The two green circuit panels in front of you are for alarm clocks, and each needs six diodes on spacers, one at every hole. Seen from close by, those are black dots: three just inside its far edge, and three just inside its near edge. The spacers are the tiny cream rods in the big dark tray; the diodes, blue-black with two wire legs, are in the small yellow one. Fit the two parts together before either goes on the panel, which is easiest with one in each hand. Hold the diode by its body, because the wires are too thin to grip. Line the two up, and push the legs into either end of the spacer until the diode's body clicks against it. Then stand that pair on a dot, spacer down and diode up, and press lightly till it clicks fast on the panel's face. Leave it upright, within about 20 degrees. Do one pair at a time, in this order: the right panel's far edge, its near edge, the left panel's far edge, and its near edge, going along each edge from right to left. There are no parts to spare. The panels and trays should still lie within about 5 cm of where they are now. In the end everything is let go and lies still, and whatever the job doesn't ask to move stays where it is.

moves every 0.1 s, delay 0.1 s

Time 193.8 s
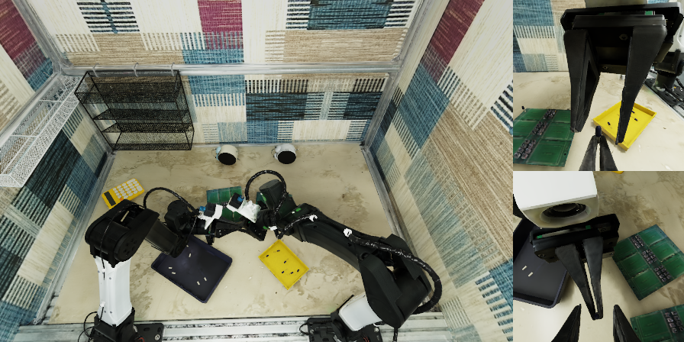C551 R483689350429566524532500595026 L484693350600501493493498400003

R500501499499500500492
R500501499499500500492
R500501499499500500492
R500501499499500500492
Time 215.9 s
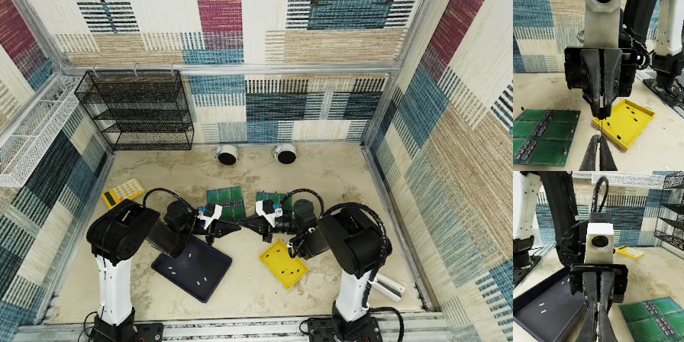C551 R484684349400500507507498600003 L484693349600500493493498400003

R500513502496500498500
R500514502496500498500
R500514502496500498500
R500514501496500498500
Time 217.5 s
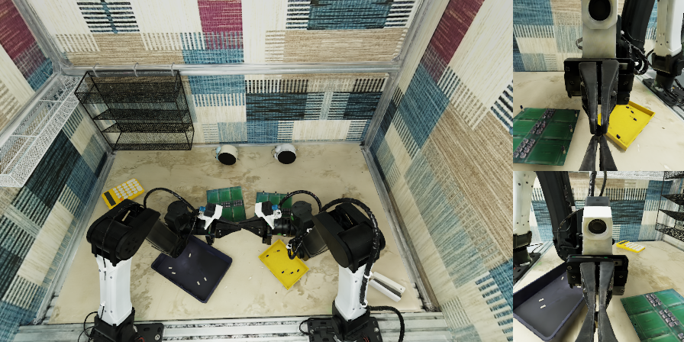C551 R483688349400502507507501600003 L484693349600501493493497400003

R500502500
R500502500
R500502500
R500502500
R500502500
R500502500
R500502500
R500502500
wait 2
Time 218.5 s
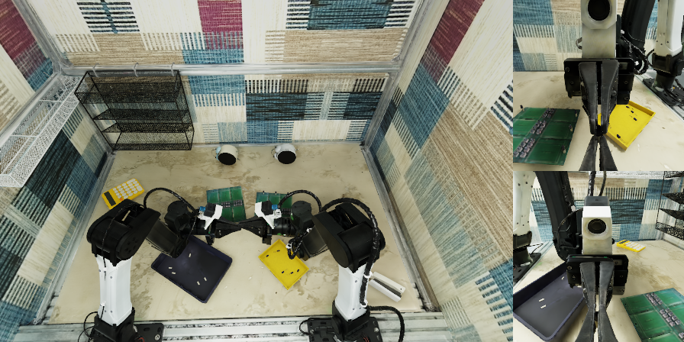C551 R483688350400502507507502600003 L484693349600501493493497400003

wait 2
R500503499
R500505499499500499500
R500505500
R500505500
R500505500
R500505499
R501505499
R501505499
R501505499
R500505499
R500501499500500500540
R500496500501500500540
R503490500503500502535
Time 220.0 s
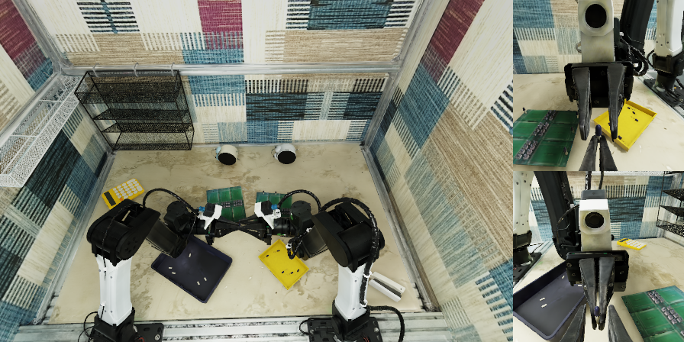C551 R483691350400505507507507599042 L484691350600499493493502400003

R505480500508500504513 L500506500495500503500
R503475499509502497507 L500507499494500503500
R503473499508505489500 L500507499494500503500
R502470499509507483500 L500505499496500502500
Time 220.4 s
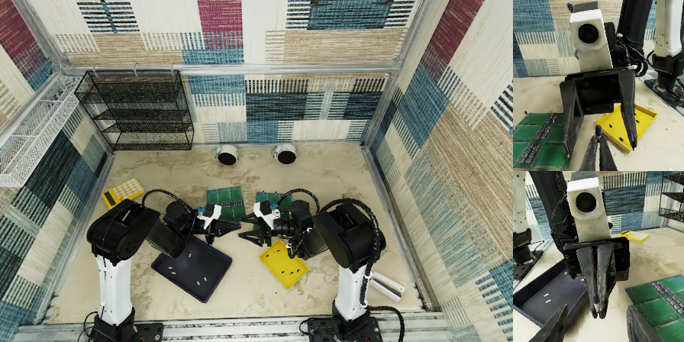C551 R484691349401508507508510599055 L484692350600499493493501400003

R501475501507509479500 L500504499497500502500
R498488502503509475500 L500502499
R500496501500510473500
R500498501500510473500
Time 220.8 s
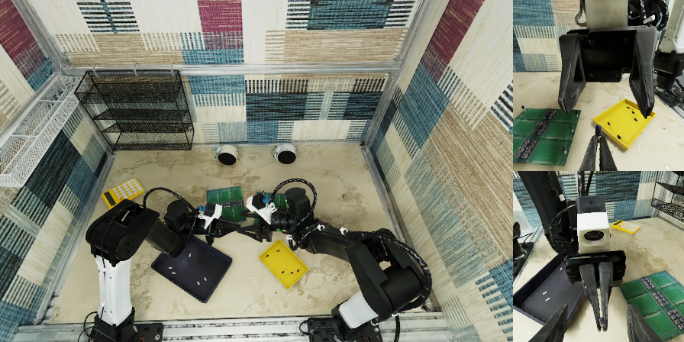C551 R483684349406531515518506598055 L484693350600501493493497400003

R500496501502510473500
R499495502503510474500
R499494504504510475500
R502494507505508483495
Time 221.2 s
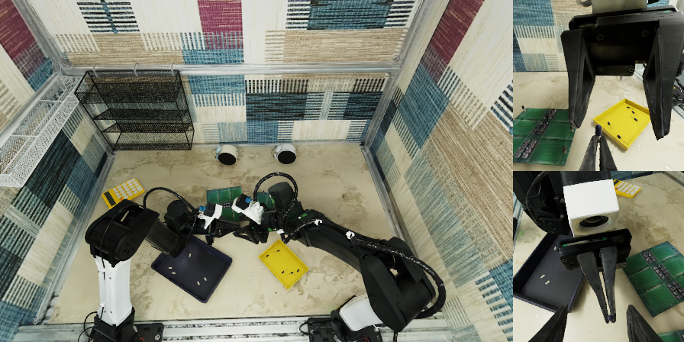C551 R482687346421559518526506596055 L484693350600501493493498400003

R504495511506506490495
R504497513506504496492
R500494514507503499492
R497489515508501502492
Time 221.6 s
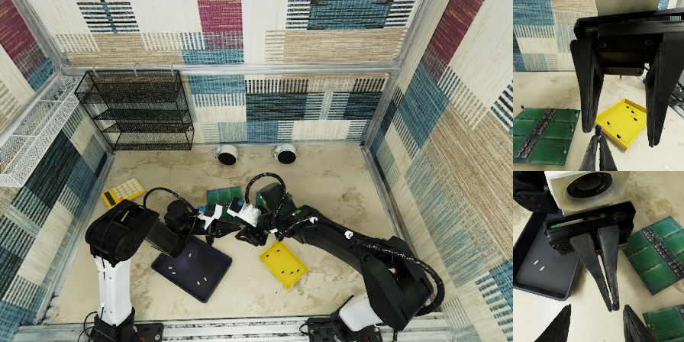C551 R484692346431570518532506595045 L484693349600501493493497400003

R495487516508501504492
R494485516508500505494
R493482516509500505500
R493479515510500506500
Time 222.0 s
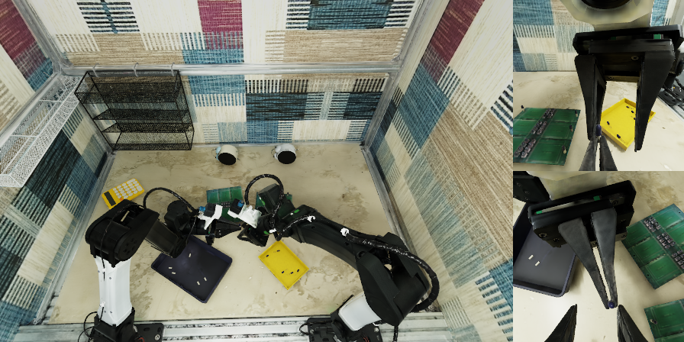C551 R485695346433572517533508594037 L484693349600501493493497400003

R492476515511500507500
R492476515511499507500
R492476515511499507500
R492476514511499507500
R492478512509500506500
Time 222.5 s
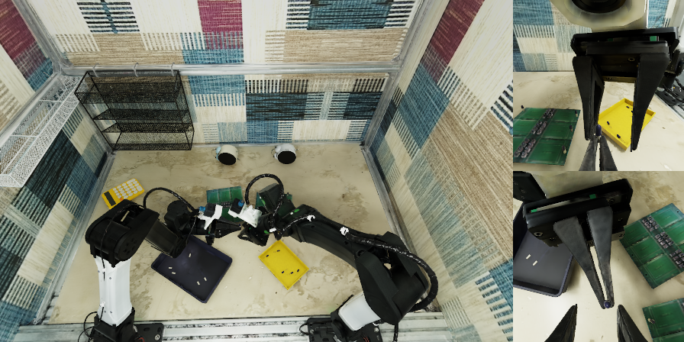C551 R485694347433571519533506594037 L484693349600501493493497400003

R493482509507500505500
R496486506505500504500
R498492503503500502500
R500497500
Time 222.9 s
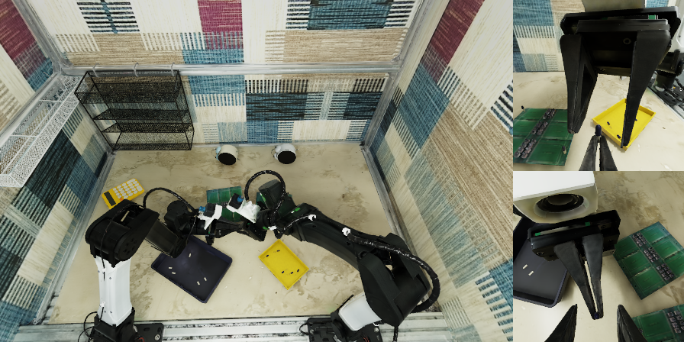C551 R483689350429566524532501595037 L484693349600501493493498400003

hold
R500502499
R500502499
R500502499
R501502499
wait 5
R500502499
hold
hold
hold
R500501499499500500495
R500501499499500500495
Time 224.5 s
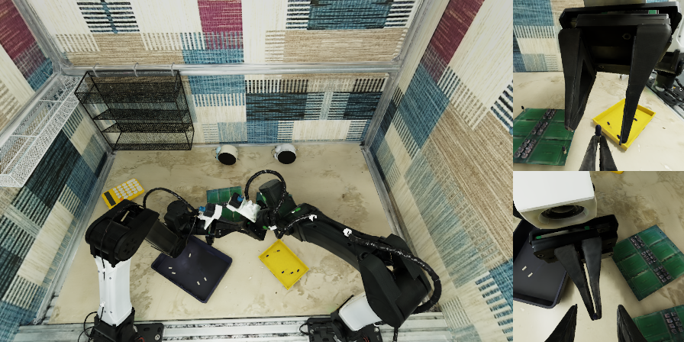C551 R483688350429566524532500595035 L484693349600501493493498400003

R500501499500500500492
R500501499500500500492
R500501499500500500492
R501501500500500500492
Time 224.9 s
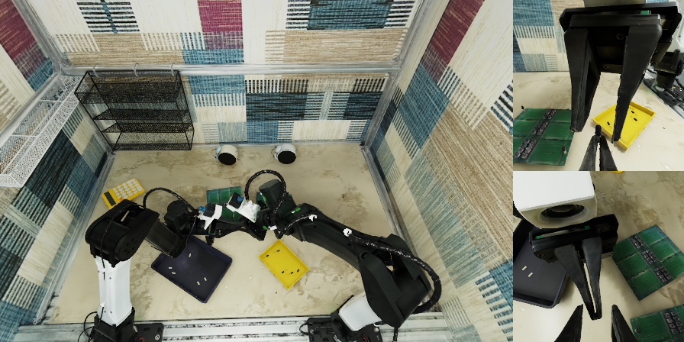C551 R483689350429566524532500595024 L484693349600501493493498400003

R501501500500500500492
R501501500500500500492
R500501499500500500492
R500501499500500500494
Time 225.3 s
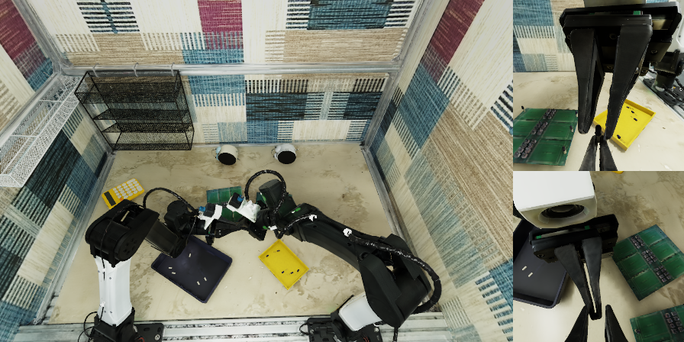C551 R483688350429566524532500595011 L484693349600501493493498400003

R500501499500500500495
R501501500500500500495
R501501500500500500495
hold
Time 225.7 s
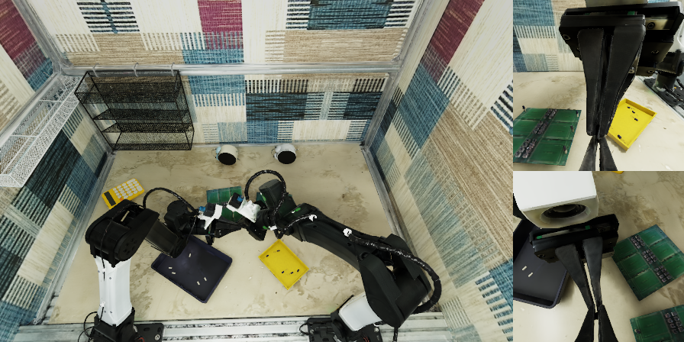C551 R483689350429566524532500595004 L484693350600501494494498400003

hold
hold
R500501499500500500506 L500501500500501500528
L500501500500501500528
R502498500500501500500 L498502500500501500517
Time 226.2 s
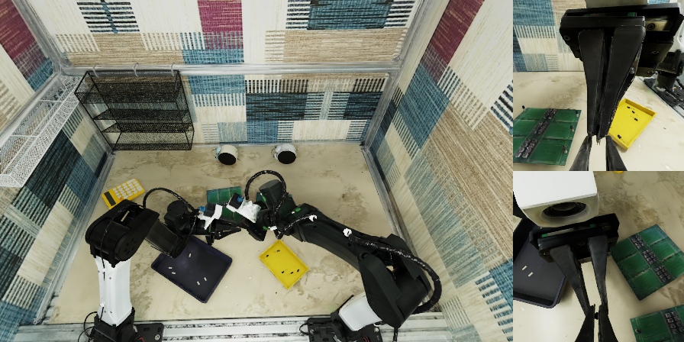C551 R483689350429566524532501595004 L484693350600501494494498400029

R504493501500502500500 L496503500
R505492506501506501500 L489501501
R506493511500511501500 L482500501
R503499525500513500500 L481501501497497503500
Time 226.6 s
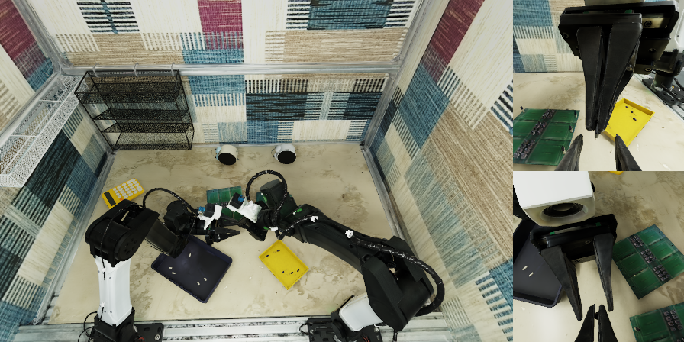C551 R484688350429566526534500594004 L483693349600501492492498400030

R498504538500513501500 L484500499494493507500
R494507548500512501500 L490497496493492509500
R490507554501512501500 L490499498492490511500
R488503555503512502500 L488507501489488512500
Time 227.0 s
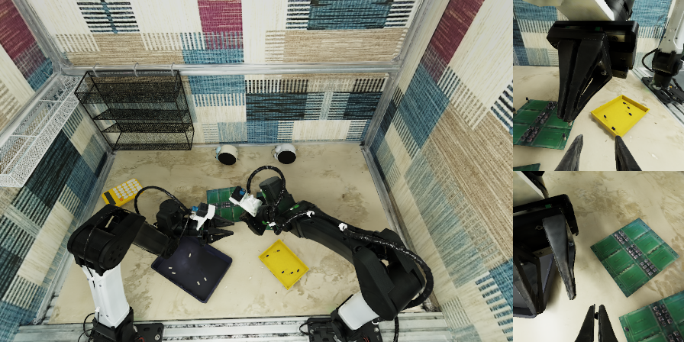C551 R484692360434568533545501589004 L478690348600506498498494400030

R487501553504511503500 L486514500487487514500
R487502554503511503500 L485515500486487514500
R488504555503511503500 L483514500487486515500
R488505554503512502500 L483513500487486515500
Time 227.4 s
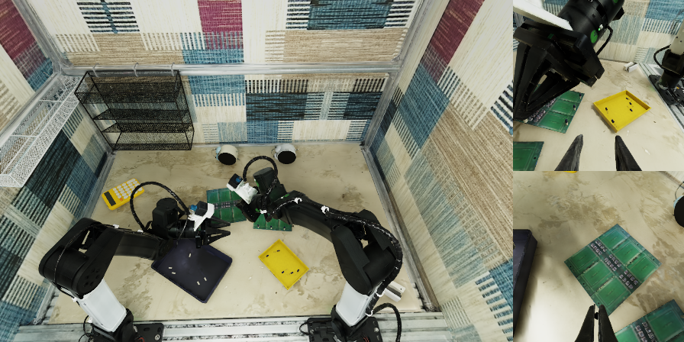C551 R481694372437567539553500585004 L476690347599516507509486401030

R488506553503512502500 L482514499487486515495
R489507553502512502500 L482515498486487515495
R490508553502512502500 L481516497486487515492
R492511553502512502500 L481516497486487515493
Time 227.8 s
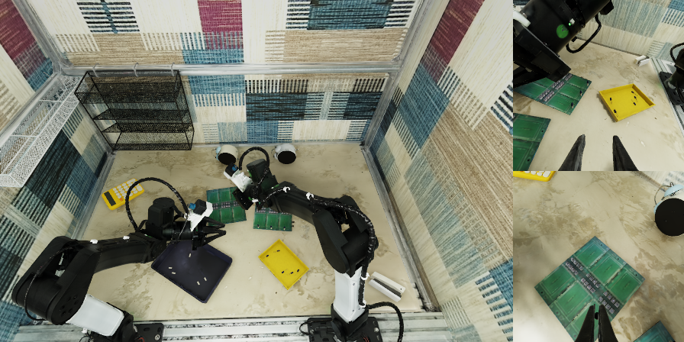C551 R477697386440566546561500580004 L472690346595528516522479405024

R494513551502512502500 L481515497487487514495
R495514547502511502500 L483513497488488513500
R497511538502509501500 L486511498490490511500
R500511530502508501500 L487509498490490511500
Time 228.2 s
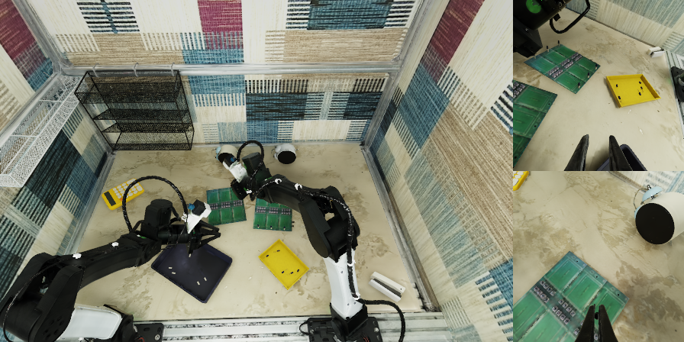C551 R475702400445566552569499573004 L466693345588543523537472411019

R502512525502507502500 L487507499490490510500
R504513523502506502500 L488504500491491510500
R504514522501506502500 L490500502493492508500
R503510520501505501500 L493499502495493507500
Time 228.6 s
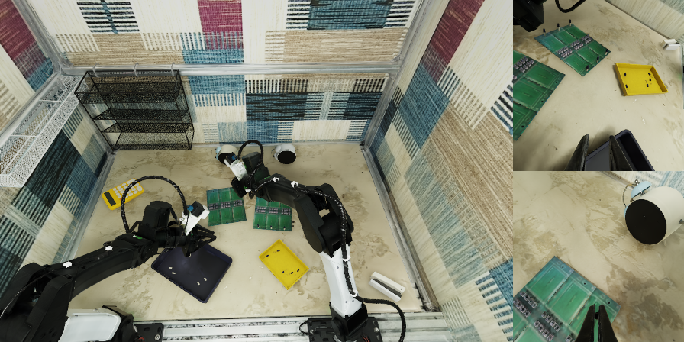C551 R477706404447566554572500570004 L463696344581552526547469417019

R500508516502504501500 L493500501495493507500
R499507513501503501500 L492499501494493507500
R499510511 L491498501494492507500
R499513510 L491498501494491507500
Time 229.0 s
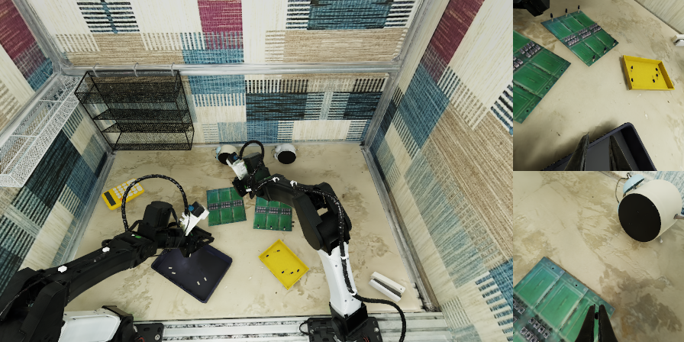C551 R477707406449566555573500568004 L461697343576559527553467422019

R499513509500502500500 L491498501495492507500
R499510509 L494498502496494505500
R499508509 L496496503498496503500
R499506509 L498495503499497502500
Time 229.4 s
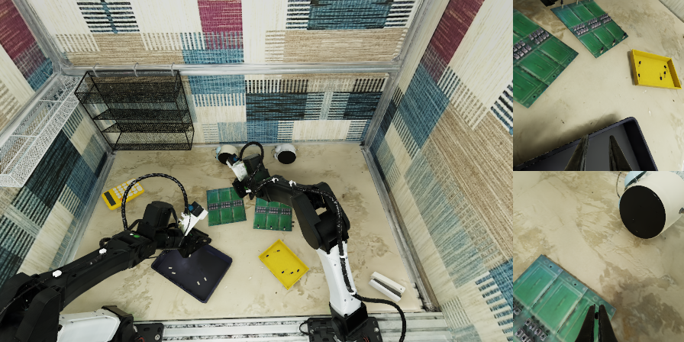C551 R477709406449566555573500568004 L459698343571564528559467426019

R499506509 L499494503
R499506509 L500492504
R499506509 L500491505
R499505507 L501492504
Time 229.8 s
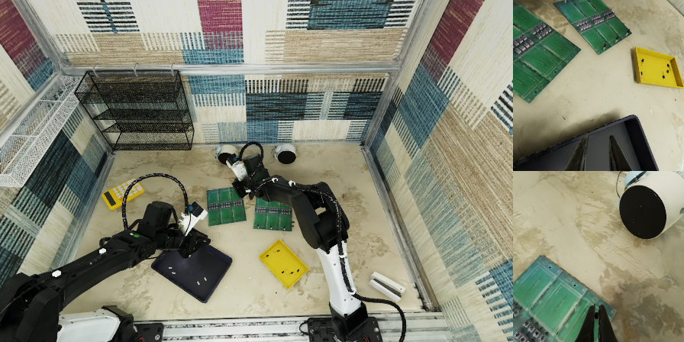C551 R477710407449566555573500568004 L458698343570565529560467427019

R500501505 L501496502
R500498504
R500496503
R500498501
